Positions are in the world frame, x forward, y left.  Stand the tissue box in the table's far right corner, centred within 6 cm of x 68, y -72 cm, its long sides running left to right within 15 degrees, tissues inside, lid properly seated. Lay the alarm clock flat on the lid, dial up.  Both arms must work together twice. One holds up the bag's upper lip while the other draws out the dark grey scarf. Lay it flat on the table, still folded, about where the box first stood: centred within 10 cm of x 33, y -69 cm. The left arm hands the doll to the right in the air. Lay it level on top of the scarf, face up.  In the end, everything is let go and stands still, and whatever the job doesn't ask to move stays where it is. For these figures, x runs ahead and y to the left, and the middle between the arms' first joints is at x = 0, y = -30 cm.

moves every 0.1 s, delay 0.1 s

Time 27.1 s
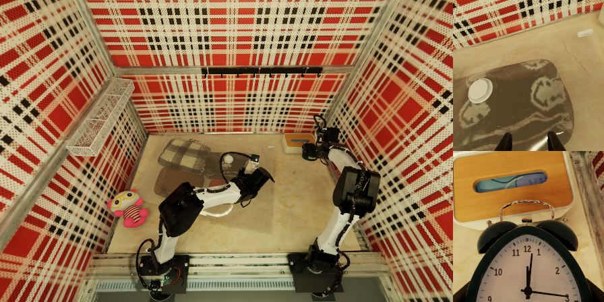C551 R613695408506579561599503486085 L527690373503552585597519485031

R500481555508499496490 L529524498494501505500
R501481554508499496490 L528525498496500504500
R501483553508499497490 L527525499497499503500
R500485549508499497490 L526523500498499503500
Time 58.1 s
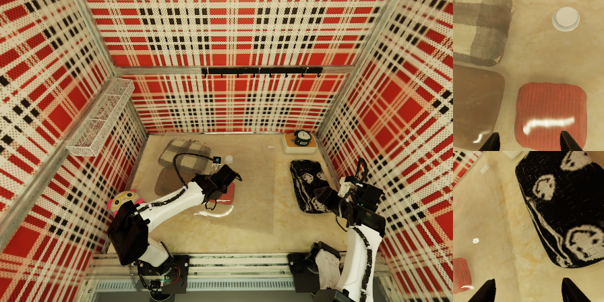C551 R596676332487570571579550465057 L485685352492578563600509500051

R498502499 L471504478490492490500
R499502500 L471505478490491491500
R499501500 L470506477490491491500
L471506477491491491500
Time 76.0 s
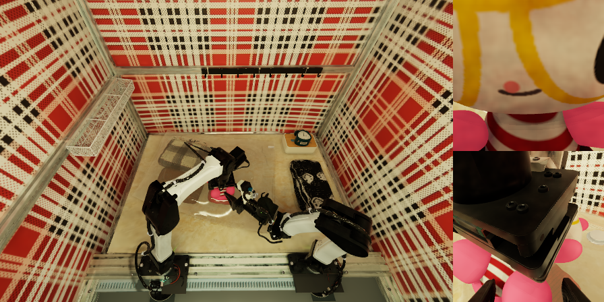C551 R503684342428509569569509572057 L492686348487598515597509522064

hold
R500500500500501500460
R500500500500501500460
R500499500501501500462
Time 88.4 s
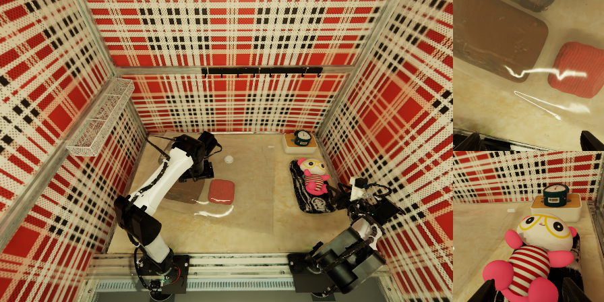C551 R615680345471521593595517526057 L468667346488598515597509521085

hold
hold
hold
hold
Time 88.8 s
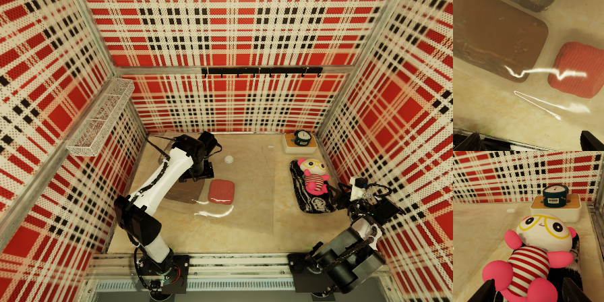C551 R615679345471521593595516526057 L468667346488598515597509521085

hold
hold
hold
hold
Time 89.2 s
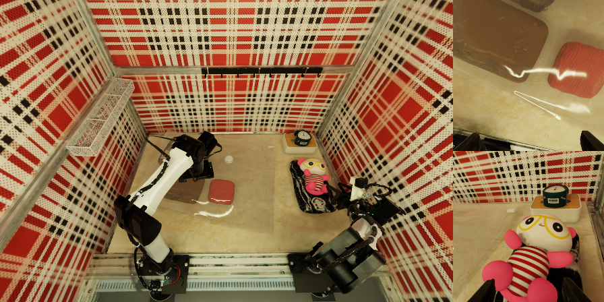C551 R615679345471521593595516526057 L468667346488598515597509521085

done
